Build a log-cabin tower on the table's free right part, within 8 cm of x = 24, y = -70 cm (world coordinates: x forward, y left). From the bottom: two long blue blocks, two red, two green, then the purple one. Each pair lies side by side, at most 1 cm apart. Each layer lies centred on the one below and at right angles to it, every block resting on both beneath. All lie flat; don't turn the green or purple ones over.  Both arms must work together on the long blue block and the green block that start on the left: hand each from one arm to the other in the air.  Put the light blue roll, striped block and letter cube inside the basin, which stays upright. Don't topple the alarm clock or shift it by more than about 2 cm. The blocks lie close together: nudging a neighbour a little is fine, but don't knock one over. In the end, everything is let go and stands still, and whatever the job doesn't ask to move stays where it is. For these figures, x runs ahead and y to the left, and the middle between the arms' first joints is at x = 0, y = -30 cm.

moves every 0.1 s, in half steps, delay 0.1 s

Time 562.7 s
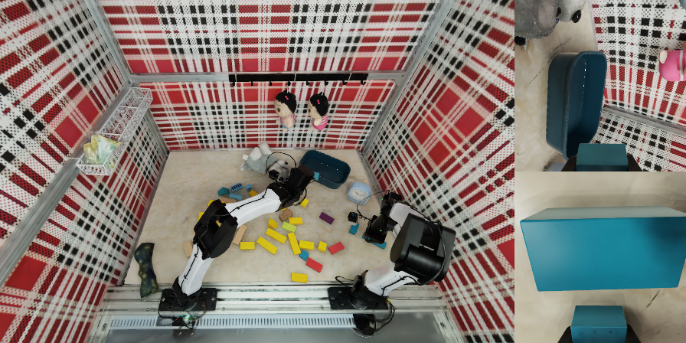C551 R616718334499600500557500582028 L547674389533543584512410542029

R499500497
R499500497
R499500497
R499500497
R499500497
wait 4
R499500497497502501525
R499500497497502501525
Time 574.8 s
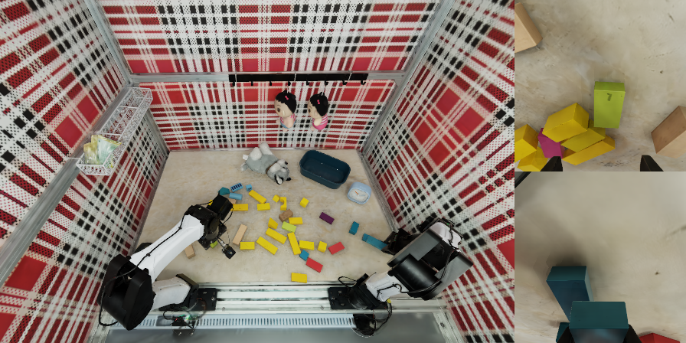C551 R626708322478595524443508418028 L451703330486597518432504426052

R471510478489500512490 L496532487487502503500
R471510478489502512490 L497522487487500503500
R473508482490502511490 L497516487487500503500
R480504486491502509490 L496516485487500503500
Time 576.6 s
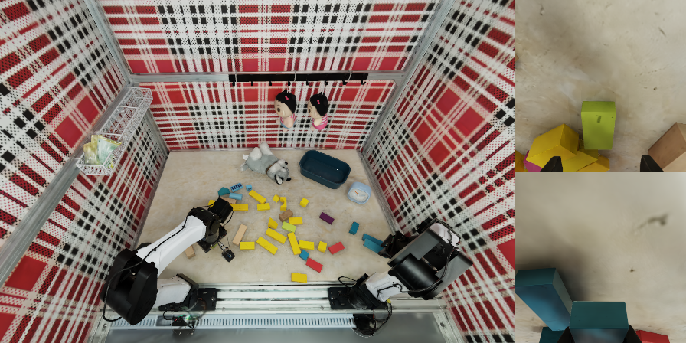C551 R622709319473594519442500418028 L450708328485598513432499427052

R499540515505480494490
R500544509504486497490
R499536502501492498490
R500528500500494500490
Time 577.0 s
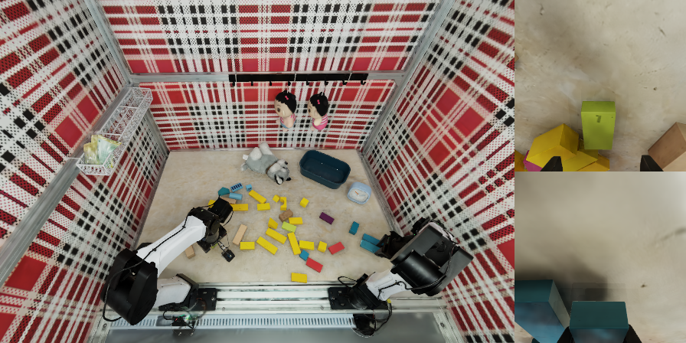C551 R621714321472594518448500415028 L450708328485598513432499427052

R500518500
R500512500
R502508501
R500506500
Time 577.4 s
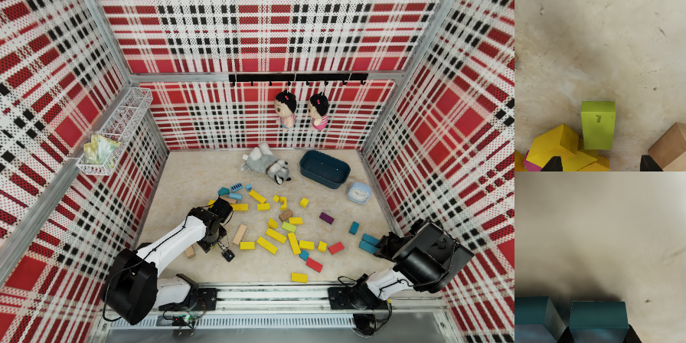C551 R621716321471594517448500415028 L450708328485598513432499427052

R500506500
R498506499
R498506499
R499504497
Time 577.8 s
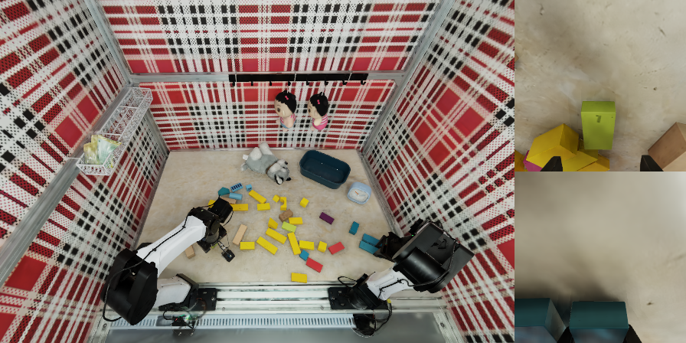C551 R621717321472594517449500414028 L450708328485598513432499427052

hold
R500502500500500500514
R500502500500500500509
R496500496499500502506
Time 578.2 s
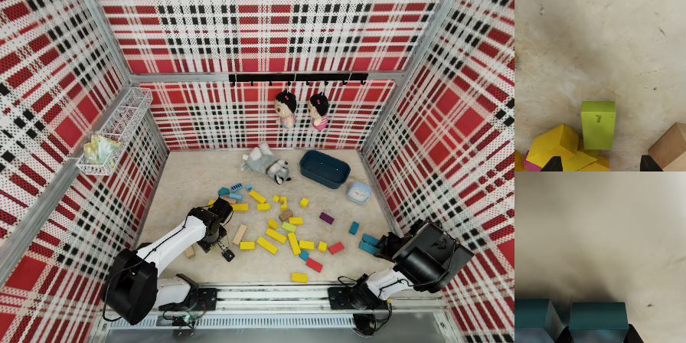C551 R621717321472594517450501414035 L450708328485598513432499427052

R492498494498500504500
R496472494497502501500
R502448496496504498500
R516442504491510487500
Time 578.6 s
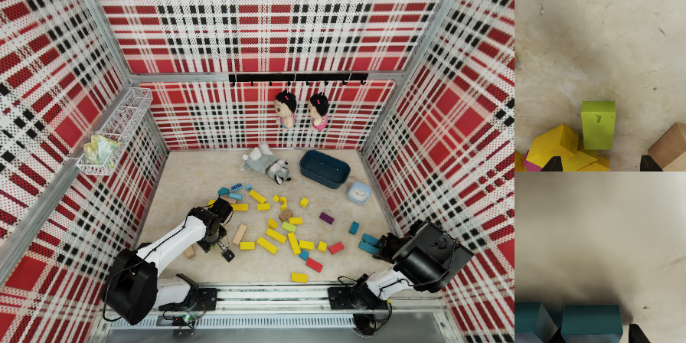C551 R620717320470594516450499413037 L450708328485598513432499427052

R532442512488516474500
R529460523481518457540
R522476531474522444540
R512490542480514447536
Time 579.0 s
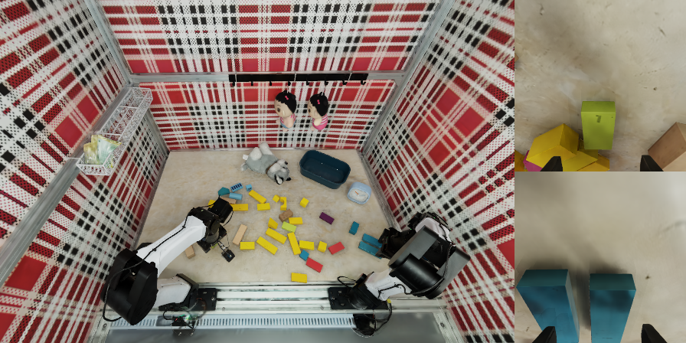C551 R621711323483598510450500413065 L450708328485598513432499427052

R511500546486510453514
R509520531495510470508
R504536518500506487500
R504540500497508496500
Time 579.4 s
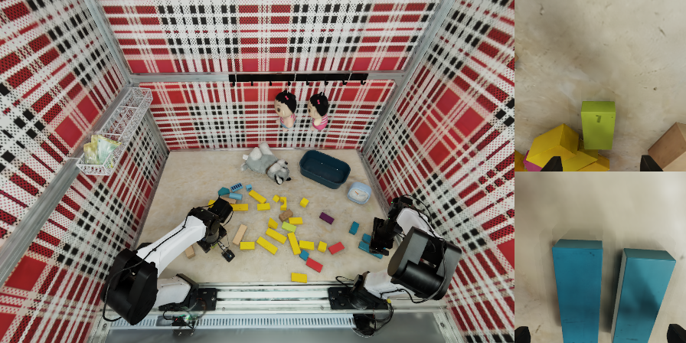C551 R618713329501600503453503412090 L450708328485598513432499427052

R504532496496508498500
R509512500499508497462
R507502499500506496462
R507498499500506496478
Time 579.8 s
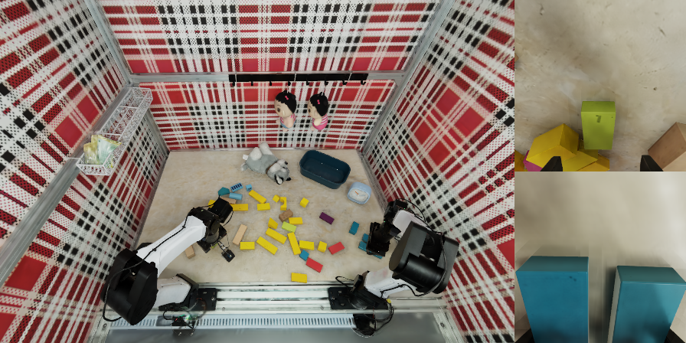C551 R618718328500600500452500412065 L450708328485598513432499427052

R507498499500506496495
R507498499500506496495
R507498499500506496495
R507498499500506496505
R507498499500506496500
R507498499499506497500
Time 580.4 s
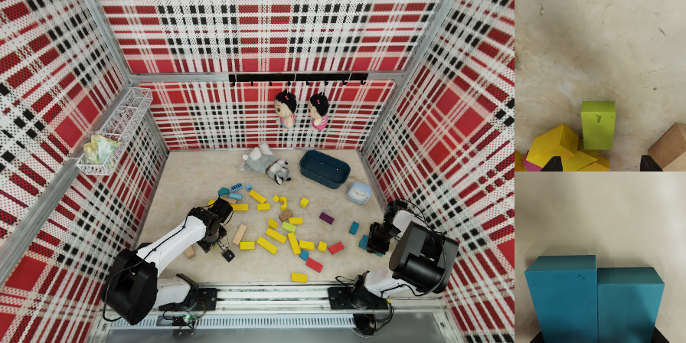C551 R618718328500600501452500412057 L450708328485598513432499427052

R507498499
R507498499
R507498499
R507498499499502497522
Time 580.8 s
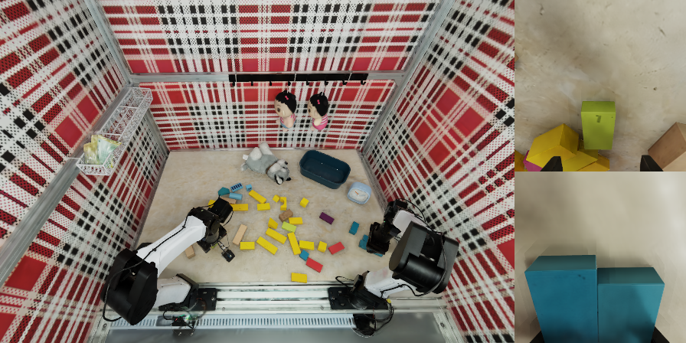C551 R618718328500600500451500413057 L450708328485598513432499427052

R505498498501500498522
R497498492497500501515
R488498485495500506500
R483462480492490507500
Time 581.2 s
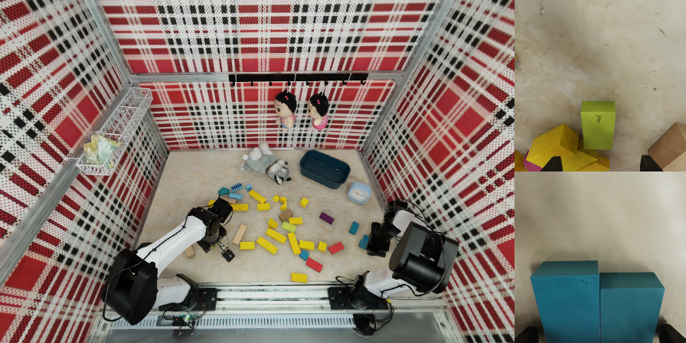C551 R619718328502600500450501413079 L450708328485598513432499427052

R480426477491482509500
R473390482496440507466
R468370488501402507466
R445398481502378505480
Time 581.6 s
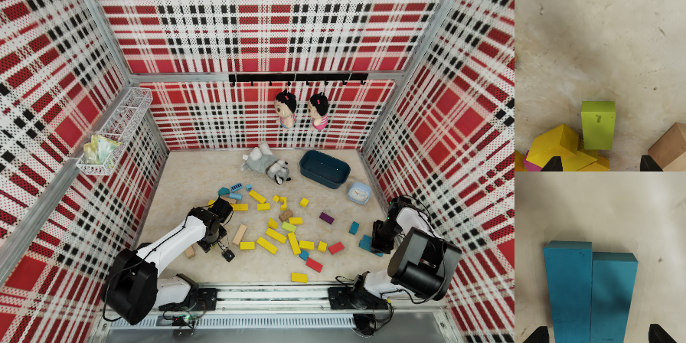C551 R618708327502600499461500408055 L450708328485598513432499427052

R426428474497368505500
R412464465495368506500
R412480465495368506500
R416494462495370506500
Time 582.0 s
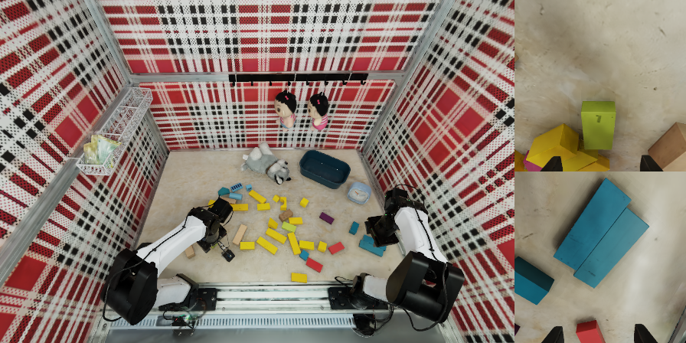C551 R607697326503600502520501402045 L450708328485598513432499427052

R417500460495370506500
R421500465495372506500
R423498466497372505500
R426496469497374505500
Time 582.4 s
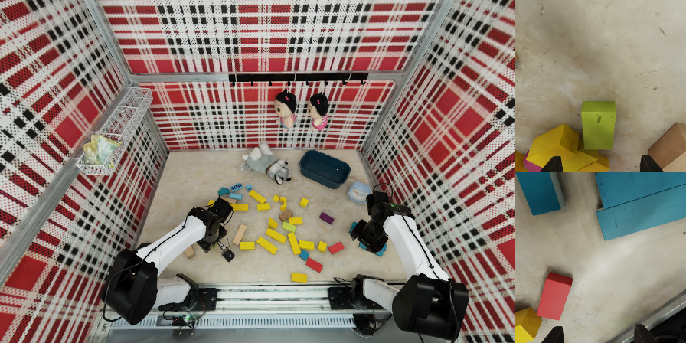C551 R594697321502600501575500433045 L450708328485598513432499427052

R426496469497374505500
R425496471497374505500
R424498468497376505500
R420498468497376505500
